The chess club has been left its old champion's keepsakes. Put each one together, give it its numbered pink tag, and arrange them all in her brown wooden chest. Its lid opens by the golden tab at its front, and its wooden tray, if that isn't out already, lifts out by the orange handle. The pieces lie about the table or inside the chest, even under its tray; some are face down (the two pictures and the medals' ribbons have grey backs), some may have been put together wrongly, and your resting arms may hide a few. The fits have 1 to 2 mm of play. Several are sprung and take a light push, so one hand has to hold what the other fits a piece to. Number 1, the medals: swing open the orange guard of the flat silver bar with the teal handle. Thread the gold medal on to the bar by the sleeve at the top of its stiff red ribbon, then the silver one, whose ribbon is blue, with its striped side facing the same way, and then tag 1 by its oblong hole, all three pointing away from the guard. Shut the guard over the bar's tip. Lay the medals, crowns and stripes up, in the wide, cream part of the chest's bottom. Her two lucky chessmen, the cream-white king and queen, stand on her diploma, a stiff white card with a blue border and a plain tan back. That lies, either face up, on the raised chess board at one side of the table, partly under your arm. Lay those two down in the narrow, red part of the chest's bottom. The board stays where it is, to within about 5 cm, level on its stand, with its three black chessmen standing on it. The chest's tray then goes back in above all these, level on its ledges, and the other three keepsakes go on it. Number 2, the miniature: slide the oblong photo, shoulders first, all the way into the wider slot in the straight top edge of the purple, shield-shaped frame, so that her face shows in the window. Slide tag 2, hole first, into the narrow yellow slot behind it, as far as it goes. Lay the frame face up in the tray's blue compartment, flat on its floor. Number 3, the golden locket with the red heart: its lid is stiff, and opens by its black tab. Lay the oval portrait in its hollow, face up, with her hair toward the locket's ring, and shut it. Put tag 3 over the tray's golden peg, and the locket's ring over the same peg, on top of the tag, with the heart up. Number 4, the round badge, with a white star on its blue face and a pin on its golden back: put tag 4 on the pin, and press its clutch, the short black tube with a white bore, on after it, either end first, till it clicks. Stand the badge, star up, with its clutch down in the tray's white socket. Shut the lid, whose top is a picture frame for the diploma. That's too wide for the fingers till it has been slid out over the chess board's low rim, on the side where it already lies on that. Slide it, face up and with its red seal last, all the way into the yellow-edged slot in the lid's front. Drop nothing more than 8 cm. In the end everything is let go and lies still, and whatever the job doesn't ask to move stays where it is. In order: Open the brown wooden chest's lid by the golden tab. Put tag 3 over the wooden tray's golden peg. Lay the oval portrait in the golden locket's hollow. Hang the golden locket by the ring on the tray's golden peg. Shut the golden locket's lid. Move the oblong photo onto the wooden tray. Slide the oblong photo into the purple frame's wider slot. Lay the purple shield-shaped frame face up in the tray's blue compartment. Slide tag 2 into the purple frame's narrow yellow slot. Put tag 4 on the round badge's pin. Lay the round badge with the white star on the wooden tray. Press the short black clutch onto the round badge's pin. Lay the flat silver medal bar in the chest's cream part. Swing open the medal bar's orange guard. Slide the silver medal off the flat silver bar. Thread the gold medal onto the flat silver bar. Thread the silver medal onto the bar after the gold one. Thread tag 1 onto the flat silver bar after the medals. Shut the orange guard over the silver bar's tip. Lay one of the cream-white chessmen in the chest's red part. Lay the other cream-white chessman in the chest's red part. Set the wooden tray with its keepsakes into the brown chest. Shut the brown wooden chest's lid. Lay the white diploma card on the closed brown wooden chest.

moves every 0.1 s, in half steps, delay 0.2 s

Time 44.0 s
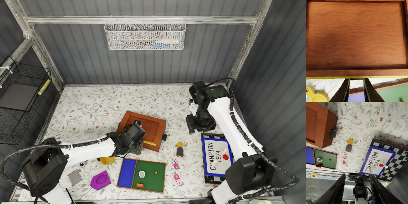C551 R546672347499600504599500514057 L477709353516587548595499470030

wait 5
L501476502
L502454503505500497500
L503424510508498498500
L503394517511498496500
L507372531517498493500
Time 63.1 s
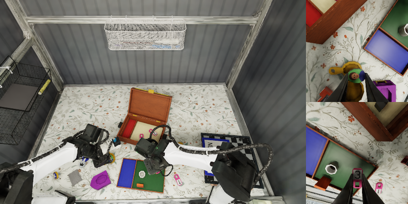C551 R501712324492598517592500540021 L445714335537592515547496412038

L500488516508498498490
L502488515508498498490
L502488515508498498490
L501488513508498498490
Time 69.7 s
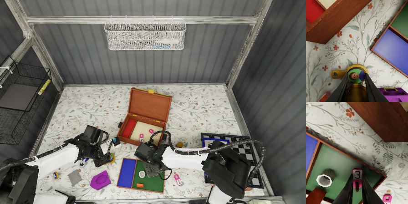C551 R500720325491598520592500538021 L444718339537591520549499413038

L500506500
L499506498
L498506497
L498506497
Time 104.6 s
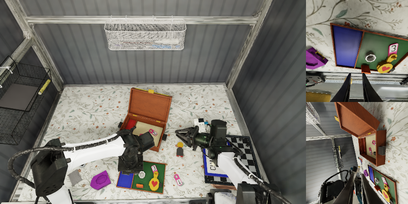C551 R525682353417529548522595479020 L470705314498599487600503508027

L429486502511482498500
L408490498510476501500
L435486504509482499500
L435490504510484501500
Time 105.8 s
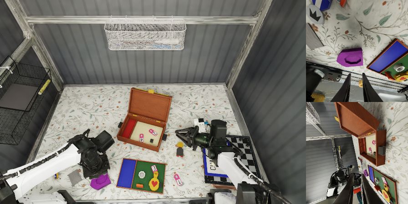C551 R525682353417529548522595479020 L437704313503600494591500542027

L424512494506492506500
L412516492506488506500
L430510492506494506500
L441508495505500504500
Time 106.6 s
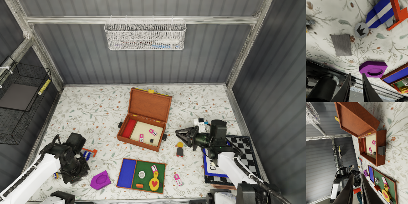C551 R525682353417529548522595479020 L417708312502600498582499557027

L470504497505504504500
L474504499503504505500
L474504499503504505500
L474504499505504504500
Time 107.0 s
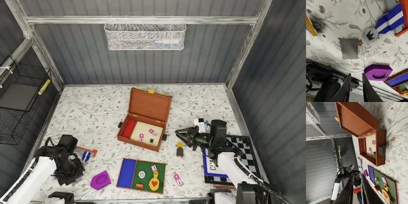C551 R525682353417529548522595479020 L413708311503600499580498559027

L474504499505502504500
L480502502506504506500
L486500504506506506500
L490500503505506504500
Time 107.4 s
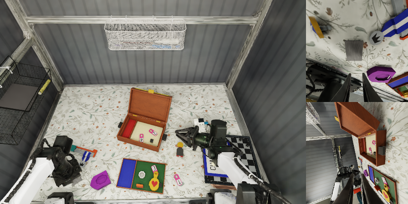C551 R525682353417529548522595479020 L410709311503600499579499561027

L491500505505506504500
L491500505505504504500
L493500504503504505500
L493500504503502505500
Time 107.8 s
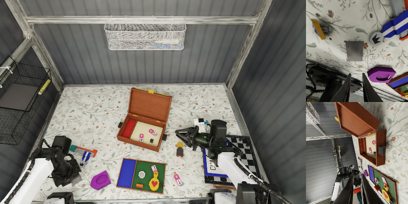C551 R525682353417529548522595479020 L410709311502600500580498560027

L495500503
hold
hold
hold
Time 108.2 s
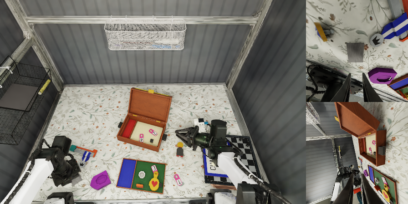C551 R525682353417529548522595479020 L409709311500600501581499559027

hold
L502500499500500500537
L500500500500500500537
L500500500500500500520
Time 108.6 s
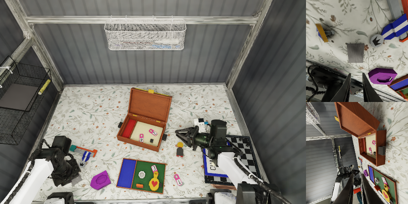C551 R525682353417529548522595479020 L409709311500600501581500559043

hold
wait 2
L497518499
L496534500
L496532500
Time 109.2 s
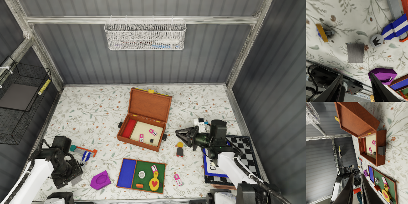C551 R525682353417529548522595479020 L409710311500600501581499559063

L495530508
L494526513
L493530509503498501500
L495520508
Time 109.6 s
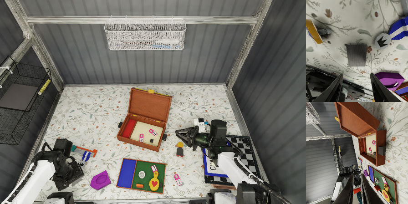C551 R525682353417529548522595479020 L408715311500600500581500559063

L496516509
L496514509
L496518505
L498518504
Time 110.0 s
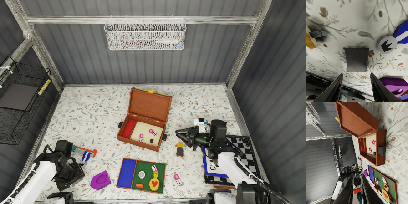C551 R525682353417529548522595479020 L408718311500600501581500559063

L498518504
L499514505
L499510503
L498504504
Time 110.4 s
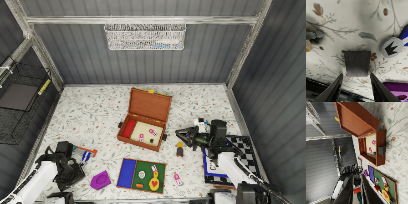C551 R525682353417529548522595479020 L408721311499600501580500559063

hold
L499502503
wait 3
L500502500500500500460
L499502498500500500460
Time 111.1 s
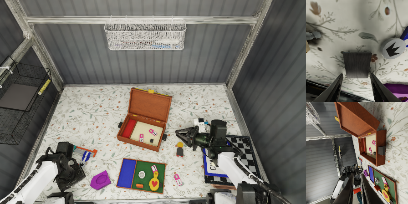C551 R525682353417529548522595479020 L408721311499600501580500559063

L499500498499500498460
L500500500499500498460
L499500498500500500460
L500500500500500500460
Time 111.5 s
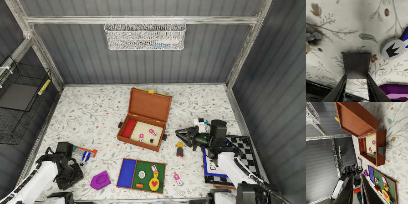C551 R525682353417529548522595479020 L408721311500600501580499560045

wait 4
L500484500
L500468500
L511444510501506495490
L523422519503510489490
L545414536506520475490
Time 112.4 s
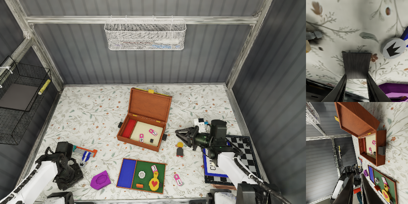C551 R525682353417529548522595479020 L408719311500600501580500559045

L567416542505526465490
L578428542503532459490
L586440542502534457490
L569456531504526463490
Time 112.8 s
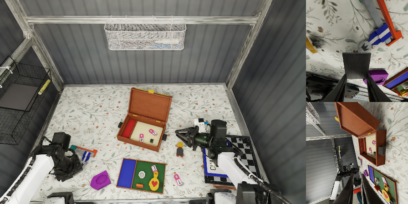C551 R525682353417529548522595479020 L413707320510599506585488551045

L571462534505528462490
L578462545510530457490
L566466540509524464490
L568474544512524465490
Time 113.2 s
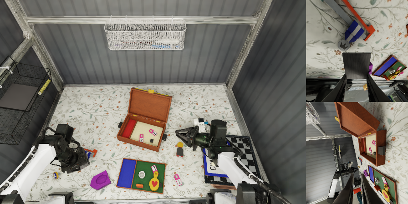C551 R525682353417529548522595479020 L422703325527596503588474540045

L565478543514524464490
L567480546514524464490
L551480539511518472490
L547478537512516474490
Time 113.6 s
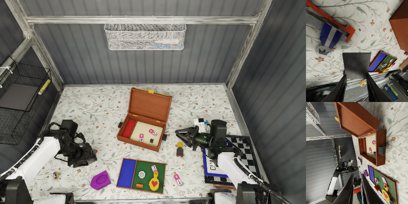C551 R525682353417529548522595479020 L429704330540592501587462530045

L544478535514514476490
L544482532512514477490
L541482529510514478490
L539480526508512479490
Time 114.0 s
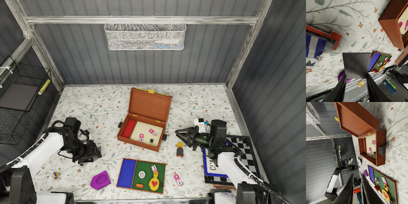C551 R525682353417529548522595479020 L433704333546589501586455524045

L536480525509510481490
L536478525509510481490
L536480525509510481490
L531478521508510482490
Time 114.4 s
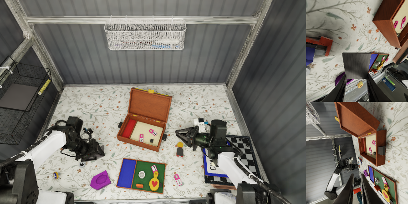C551 R525682353417529548522595479020 L436705335551586500584450520045

L526478517507508484490
L523474515506506487490
L522474513507504489490
L521476511506504490490
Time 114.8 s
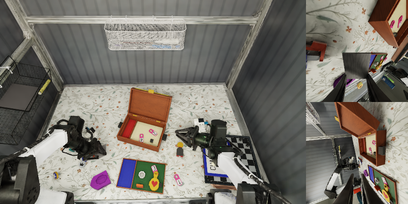C551 R525682353417529548522595479020 L437706337553585499583448518045

L521476511506504490490
L517480509504502491490
L510486506503502494490
L504494500
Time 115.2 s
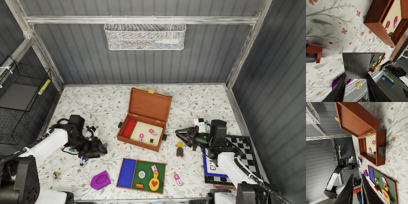C551 R525682353417529548522595479020 L439703338556583501582445515045

L502496499
hold
hold
hold
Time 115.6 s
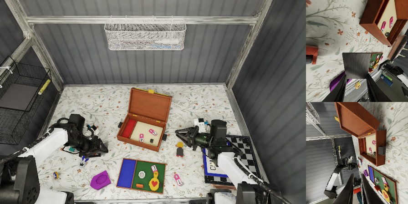C551 R525682353417529548522595479020 L440703338557582501581443515045

R494502497506494494500 L500502500502510503490
R488506495513488490500 L500504500505520504490
R481510491519480482500 L502508503511532507490
R476516486524472474500 L498516501511542510490
R470518481527466470500 L497520499513548513490
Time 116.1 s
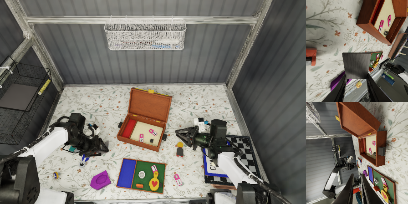C551 R525683353417530547525595484020 L441702339557582500582443507045

R472522480530466468500 L494520501514550515490
R471526475529464467500 L493522500516552516490
R471530475529464467500 L490522499517552518490
R472530477528464465500 L490522499516554519490
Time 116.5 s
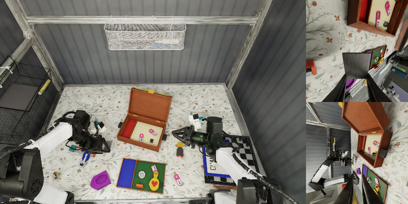C551 R520683352415535539539592503020 L442703340554584493582446482045

R474530476528466465500 L490522499516554519490
R476530475526466466500 L488522500516554519490
R476530475526466466500 L487524498516552519490
R476532475526466466500 L486524499516552519490
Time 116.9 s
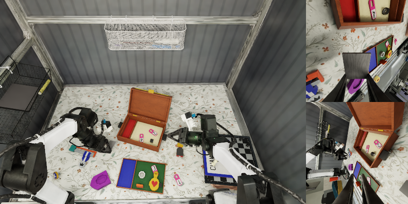C551 R516685350415542531550583524020 L444704341547588488577453456045

R478532474528464465500 L487524501516552519490
R479532473528464465500 L485524502514552520490
R480530475527466463500 L485522502514552520490
R480530475525466464500 L485522502514554520490
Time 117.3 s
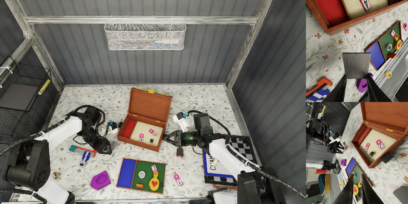C551 R511688348417551524556569545020 L444706341538591486564463433044

R481532476525466464500 L485522502516554519490
R482534478525466464500 L485522502516554519490
R483534475525466464500 L484522505516552519490
R483532475525466464500 L485522506516552519490
